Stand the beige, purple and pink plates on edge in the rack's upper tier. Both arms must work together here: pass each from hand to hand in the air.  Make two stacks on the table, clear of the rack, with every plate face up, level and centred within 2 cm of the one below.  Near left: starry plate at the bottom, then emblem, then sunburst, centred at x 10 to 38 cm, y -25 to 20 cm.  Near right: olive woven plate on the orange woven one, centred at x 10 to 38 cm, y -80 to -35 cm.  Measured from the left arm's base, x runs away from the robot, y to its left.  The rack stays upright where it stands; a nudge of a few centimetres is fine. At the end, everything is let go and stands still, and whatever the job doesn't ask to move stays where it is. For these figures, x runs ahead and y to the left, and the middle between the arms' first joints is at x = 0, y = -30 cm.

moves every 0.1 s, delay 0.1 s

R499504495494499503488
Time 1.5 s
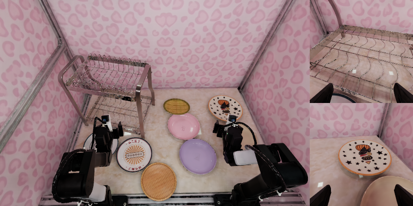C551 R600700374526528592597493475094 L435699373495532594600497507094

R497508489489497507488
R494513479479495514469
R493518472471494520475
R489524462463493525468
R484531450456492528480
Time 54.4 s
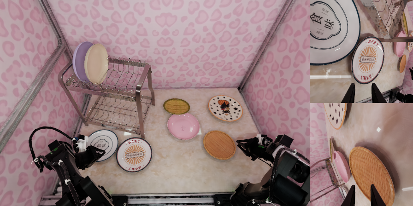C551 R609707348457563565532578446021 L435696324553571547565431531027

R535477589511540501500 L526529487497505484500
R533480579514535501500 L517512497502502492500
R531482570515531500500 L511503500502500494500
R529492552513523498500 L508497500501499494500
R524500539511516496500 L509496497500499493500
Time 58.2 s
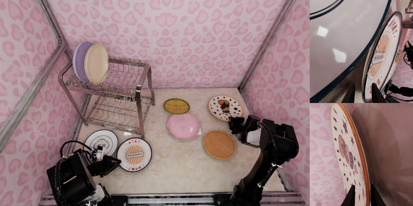C551 R616720393488550586506586450021 L450721323568562539553422533027

R502502500499501500478 L500501506502500501472
R502500500500501500492 L499500504502500501491
R501501500500501500495 L498503502
R501501500500501500495 L497504502
R501500500500501500495 L497504502501500503500
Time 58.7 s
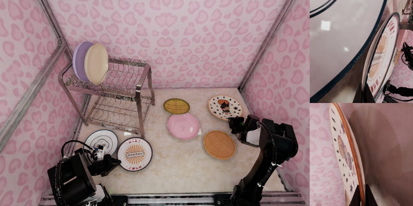C551 R616720394488550586506586450006 L451720324569560540551420532005

R501498500504501501495 L498501502503500500496
R501496500507501501495 L498499501504500497496
R501496500507500501495 L498499501504501497496
R501495499506500500495 L499499501503501497496
R501494499505500500495 L499498502503501499496
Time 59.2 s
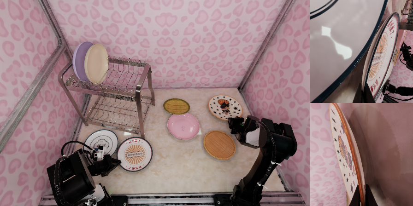C551 R616721394489548587504588452006 L451720324570559541550419531005

R500494499504499499495 L499497502503501499496
R500493499504499499495 L499497502
R500493500504499499495 L499497502
R500493500503499499495 L499497501
R500493501503499499495 L499497502
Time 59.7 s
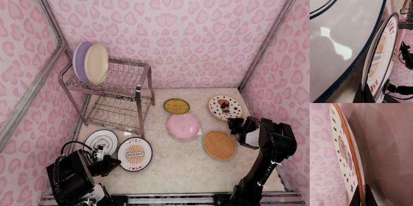C551 R616721394489547588503588453006 L451720324570558541550418530005

R500494501503499499495 L500498502
R500494501503499499495 L500498502
R501494502 L500498501
R501494502 L500498501
R501494503 L500498501
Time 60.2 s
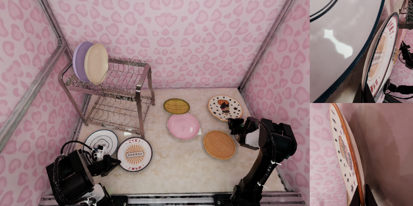C551 R616721393488546588503589454006 L450720324570558541550418528005

R501495503
R501495503
R501495503
R501495502
R501495502
R501496502
